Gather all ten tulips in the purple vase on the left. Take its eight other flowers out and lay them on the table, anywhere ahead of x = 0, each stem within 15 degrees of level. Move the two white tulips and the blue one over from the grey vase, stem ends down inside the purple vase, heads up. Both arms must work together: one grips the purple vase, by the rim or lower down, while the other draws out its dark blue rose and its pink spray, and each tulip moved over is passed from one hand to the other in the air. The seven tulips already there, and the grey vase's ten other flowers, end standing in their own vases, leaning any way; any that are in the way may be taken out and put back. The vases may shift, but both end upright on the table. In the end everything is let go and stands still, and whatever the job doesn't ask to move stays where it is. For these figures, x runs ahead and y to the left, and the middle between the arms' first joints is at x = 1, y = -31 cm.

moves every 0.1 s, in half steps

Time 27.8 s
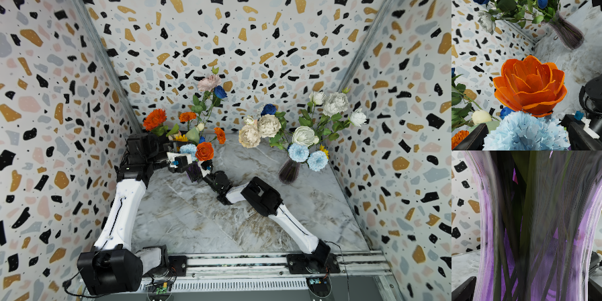C550 R461695394426476563566493575093 L472640364584525549515575436071

R504428494501480521500 L495512521501490502500
R504428492501474521500 L492510518501490502500
R504428494501478521500 L490510514501490502500
R505428496501484521500 L492512513501490502500
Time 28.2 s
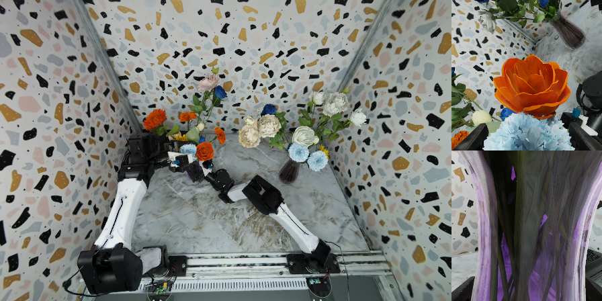C550 R461695394422476557560494580093 L472640365583525550516575436071

R502428493501490521500 L492512513501490502500
R502428493501492521500 L493506511501492502500
R504428494501494521500 L496498506
R505428496501494521500 L499496503
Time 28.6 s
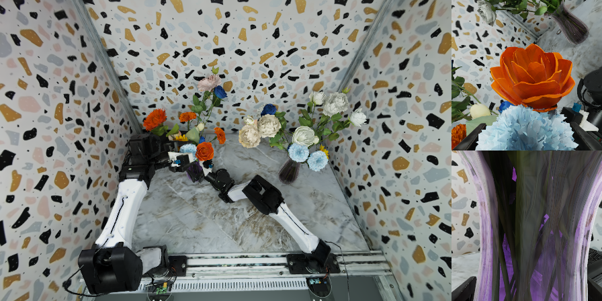C550 R461695394421476556558496581093 L471642367581526553517575436071

R505428496503496520500
R505432496506496517500
R506440498507498514500 L501498496
R504460501505500509500 L501498496
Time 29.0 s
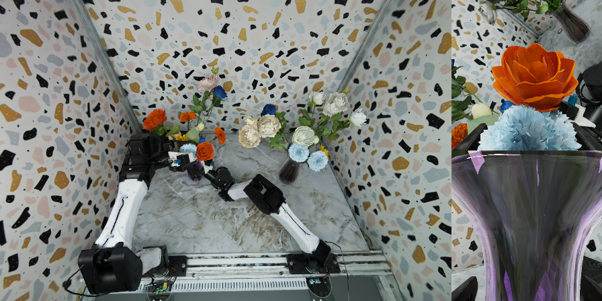C550 R461687393421470554557500582093 L471642367581526553518575437071

R503484501 L501498496
hold
R499508503
R499506503
R499508503
R499506503
R499506503
R496506501
R498506501
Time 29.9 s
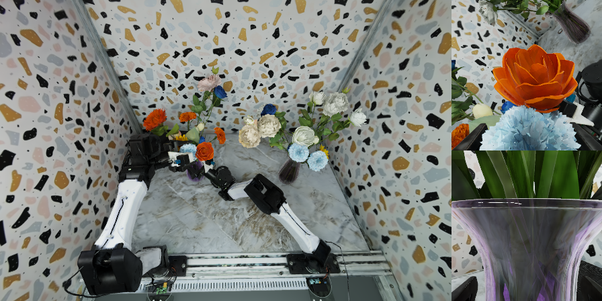C550 R461685393422468554557500582093 L471641367581525553518576437071

R498508501
R498508501
R498508501499500498495 L500502500500502500495
R498506501499500498495 L500500500500502500495
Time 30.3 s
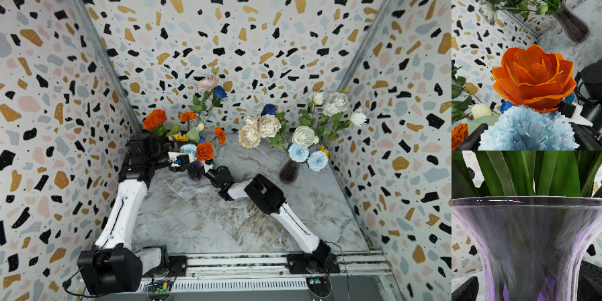C550 R461685393422468554557500582090 L471642367581526553518575437068

R500506500500500500490 L502500499500502500490
R500506500500500500490 L503500501500502500490
R500504500500500500490 L503500501500500500490
R500504500500500500490 L501500504500500500490
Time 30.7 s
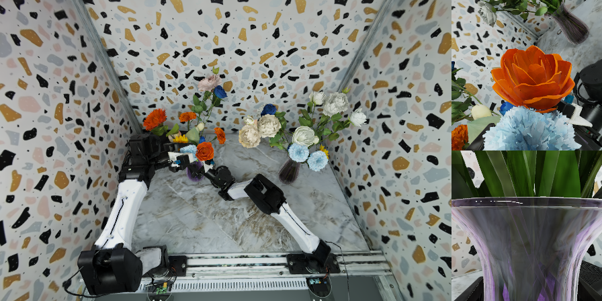C550 R461685393422468554557500582076 L472642367581526553517575437055

R500506500500500500490 L501502502500500500490
R499506498500500500490 L501502502500500500490
R499506498500500500495 L501500502500500500495
R499506498500500500495 L501502502500500500495
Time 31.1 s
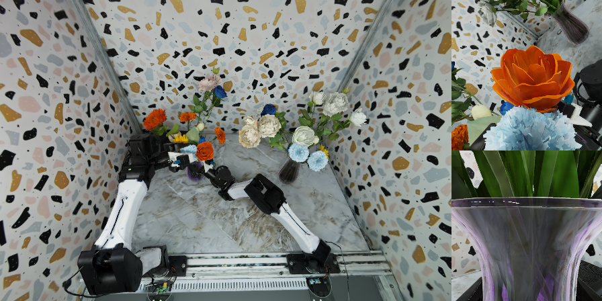C550 R461685393422468554557500582075 L472642367581526553517576437053

R499506498500500500495 L501500502500500500495
R499506498500500500505 L501500502500500500505
R500504500
R500504500
R500504500
R500504500
R500504500
R500504500
R500504500
R501504502 L497476497501506502500
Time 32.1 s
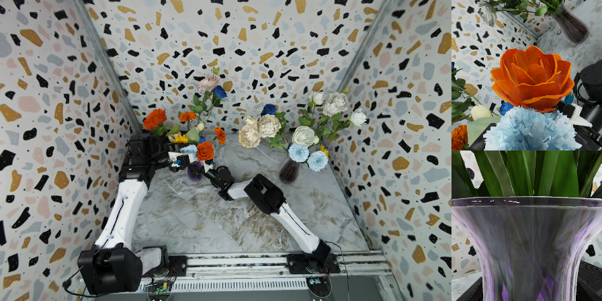C550 R461685393422468554557500582075 L472642367581526552517575437053

R501504502 L494450494501512502500
R500504500 L497412480500508500500
R500504500 L501380461506504498500
R500504500 L508364446508490497500
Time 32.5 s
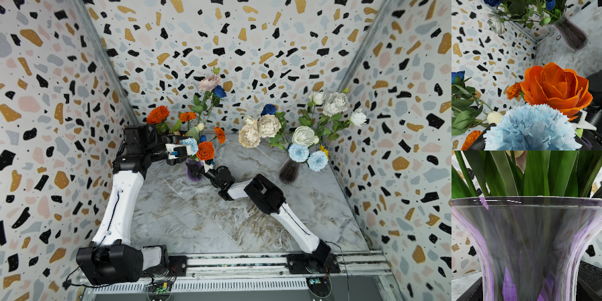C550 R461685393422468554557500582075 L472630366583526550516574435054

R501504502 L513358440509478495500
R500504500 L517362441510466492500
R500504500 L515368446507456489500
R500504500 L507386461504450488500
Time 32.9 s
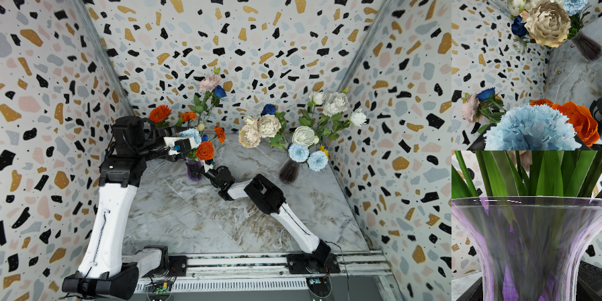C550 R461685393422468554557500582075 L478609356578521559524578442054

R500504500 L498402477502446487500
R500504500 L489418483501446485500
R500504500 L482422481502446487500
L477420472503448486500
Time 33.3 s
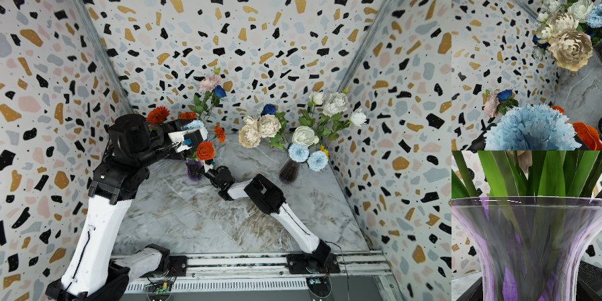C550 R461685393422468554557500582075 L483596350568515571537577448054

R500504500 L473416465508452487500
L470424468509454488500
L466434476507454489500
L467440480507456491500
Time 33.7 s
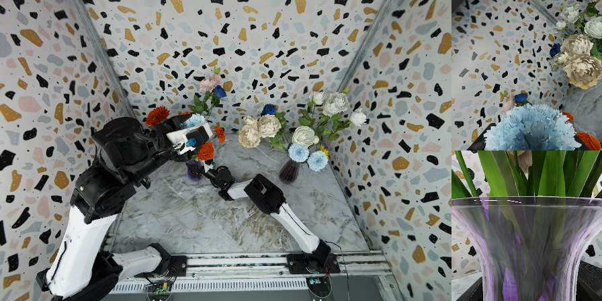C550 R461685393422468554557500582075 L485582341561507579546578458054

R501504502 L464440481507456491500
L465442485506456492500
L463442486507456491500
L462442484507456491500
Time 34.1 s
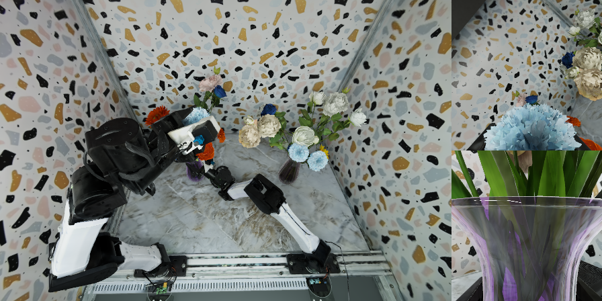C550 R461685393422468554557500582075 L488573335554502584552578465054

L460444483507454491500
L459436481510454492500
L454432478510454492500
L452432479510452492500
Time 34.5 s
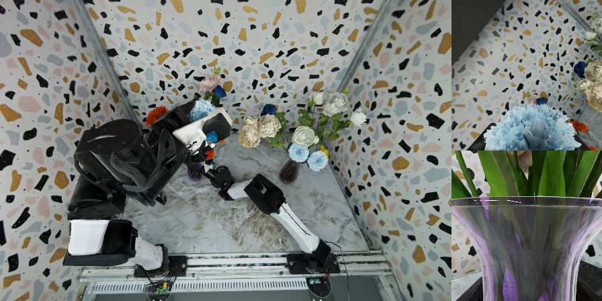C550 R461685393422468554557500582075 L491563329544494589559577475054

L452436479509450495500
L421458492504448505500
L388472506501446510500
L368498522495448510500
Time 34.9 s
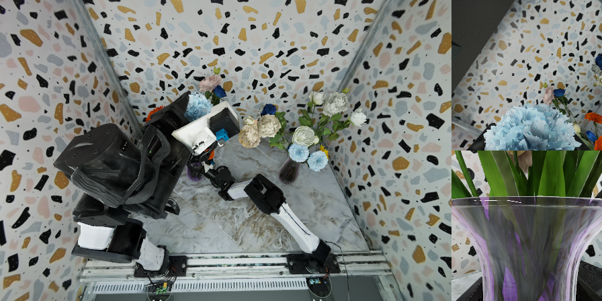C550 R461685393422468554557500582075 L486558326528492596558581490054

L363514528490454508500
L382524532488464496500
L413538531487470494500
L451564535485478493500
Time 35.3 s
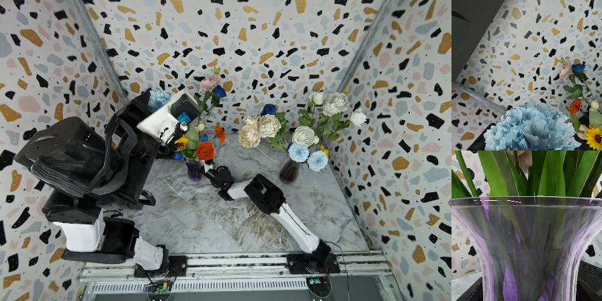C550 R461685393422468554557500582075 L468559330510495599563578498054

L471580538482482492500
L486592543481484488500
L490598544479488482500
L492586537482492479500
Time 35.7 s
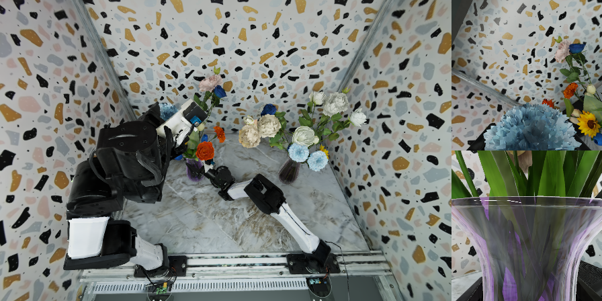C550 R461685393422468554557500582075 L468573338498505600563578497054

L474572533486492467500
L464564530488490460500
L462564535489486457500
L477540525493490464500
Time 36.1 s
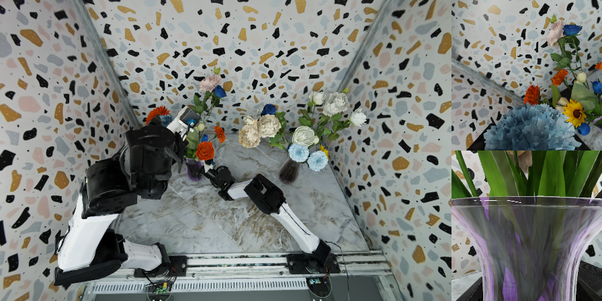C550 R461685393422468554557500582075 L463587344492515598571570495054

L487544528494490466500
L486548531493488464500
L476562539491484463500
L479540525495488468500
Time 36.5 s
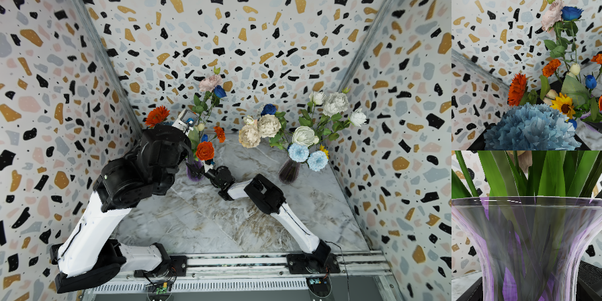C550 R461685393422468554557500582075 L462598350487525596578562494054

L483542517493488464500
L484548510492486460500
L480554509491484463500
L483566500486484460500
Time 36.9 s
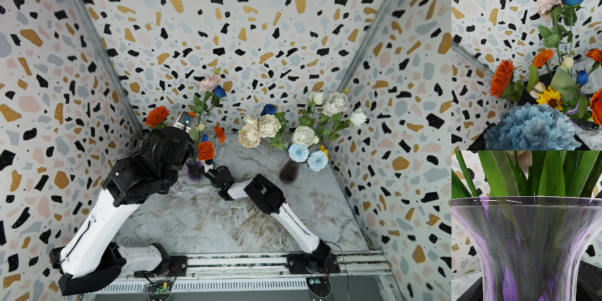C550 R461685393422468554557500582075 L461607353487534593587549495054

L485572488483484457500
L484556485487484464500
L484562478485484463500
L484568474482482462500
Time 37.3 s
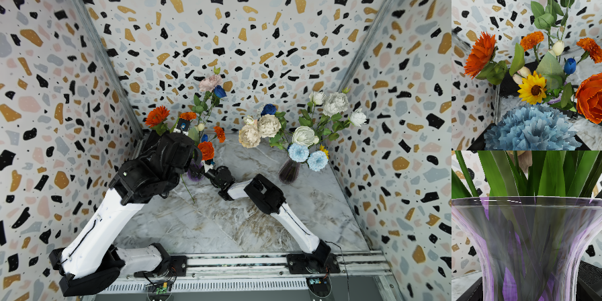C550 R461685393422468554557500582075 L462618352488545589594534495054

L483558476484484467500
L484562474483482466500
L486570473480482463500
L485558476485484469500
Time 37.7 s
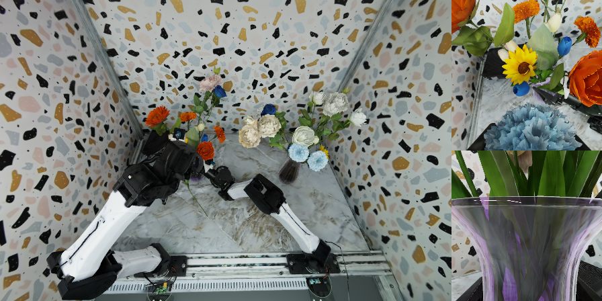C550 R461685393422468554557500582075 L462630348491556582598518498054

L487562475482484466500
L489566474483482464500
L488556479485484469500
L492560477484484467500
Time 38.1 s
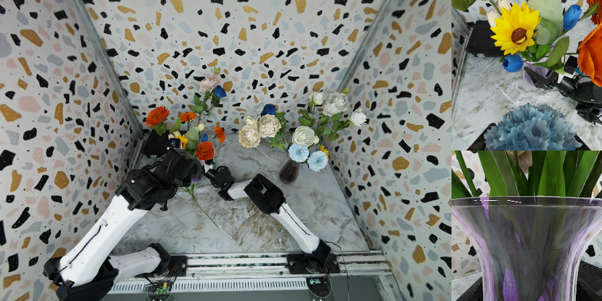C550 R461685393422468554557500582075 L462640345495566575600504503054

L494562479482484462500
L494554483487486469500
L498554484485486465500
L505558483486486462500
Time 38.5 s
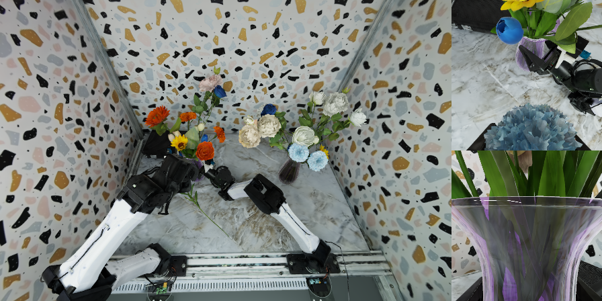C550 R461685393422468554557500582075 L462651341501575566599490510054

L502550487489486468500
L503554484486486467500
L505556485486486462500
L502548489489488468500
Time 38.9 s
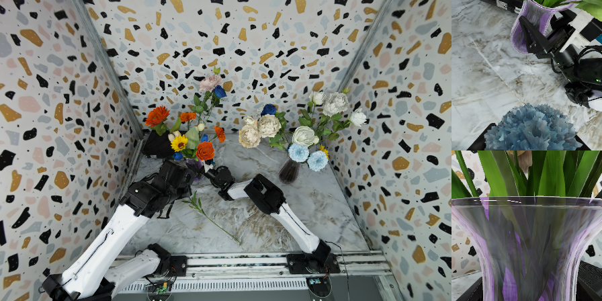C550 R461685393422468554557500582075 L462663338509581558595477518054

L504552488486488467500
L509556490485486463500
L506548494487488471500
L505552496481488471500
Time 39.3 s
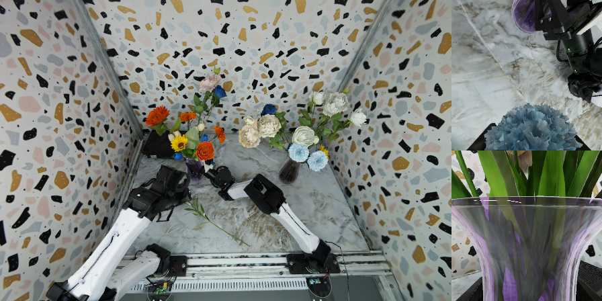C550 R461685393422468554557500582075 L462673336517586549590466528054

L504554505477486470500
L495570510466482472500
L497576514461482476500
L499574520458484479500
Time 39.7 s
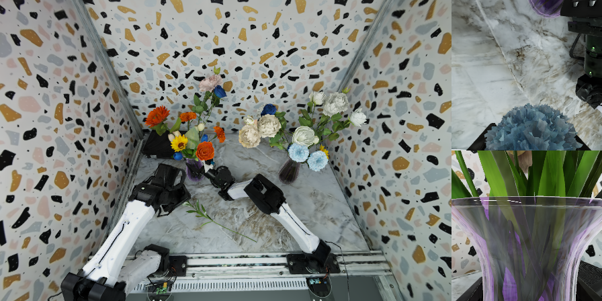C550 R461685393422468554557500582075 L461684337524591533581463544054

L497568522457486481500
L491564522458486483500
L489562523459484485500
L490560525461486486500
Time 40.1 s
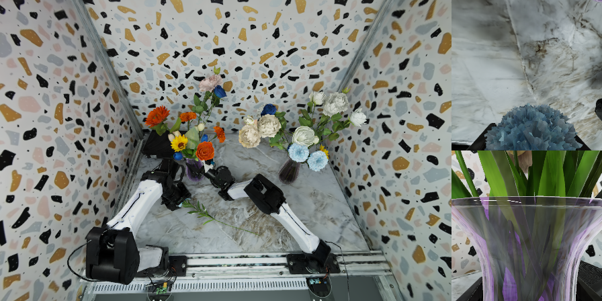C550 R461685393422468554557500582075 L460698340529595509574472561054

L490560527464486488500
L493538522475490490500
L494536513487494492500
L494530508494496496500
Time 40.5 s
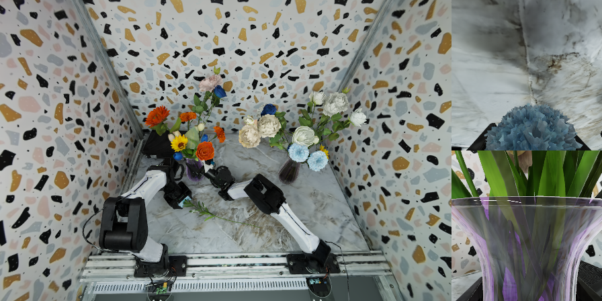C550 R461685393422468554557500582075 L459706344533594498569477568054

L494536506495498498500
L493542498493498498500
L493530492493498498500
L493524492
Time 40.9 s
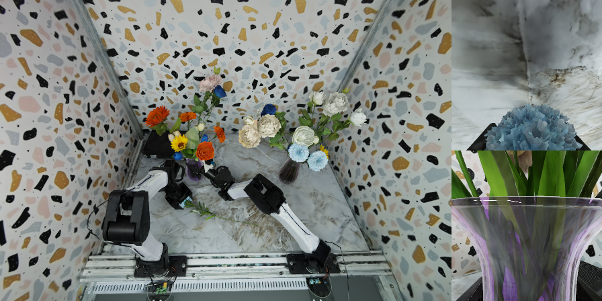C550 R461685393422468554557500582075 L459712346535594496568477569054

L493520492
L492524490
L492524488
L492522488
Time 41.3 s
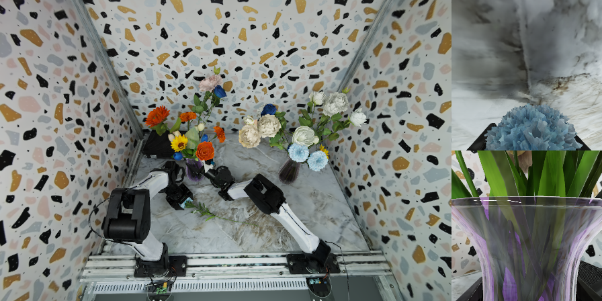C550 R461685393422468554557500582075 L460715346535594497568477569054

L492522488
L492520488
L492514488
L492508488
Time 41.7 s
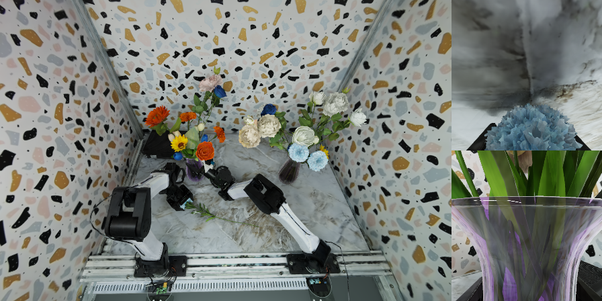C550 R461685393422468554557500582075 L460717346535594497568477569054

L491506486
L493504486
L493504486
L496502489
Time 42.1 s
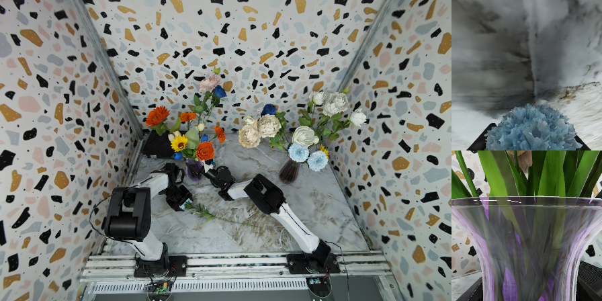C550 R461685393422468554557500582075 L459717346535594497568477570054

L497502491
L499500492
L500500494
hold
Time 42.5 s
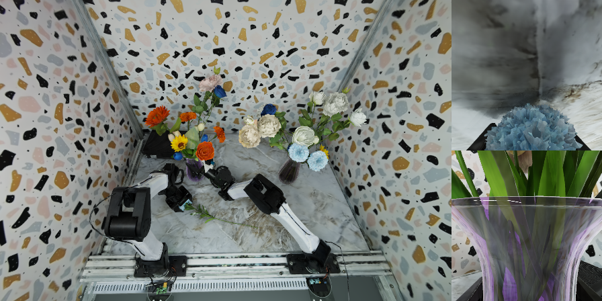C550 R461685393422468554557500582075 L459717344535594495568478570054

hold
hold
hold
hold
L500500500501500502520
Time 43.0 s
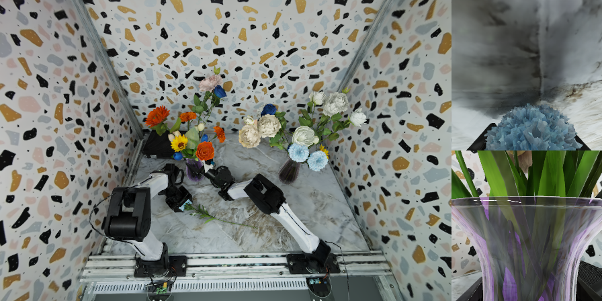C550 R461685393422468554557500582075 L459717344535594495568478570057

L500500500501500502520
L499500503501500502513
hold
hold
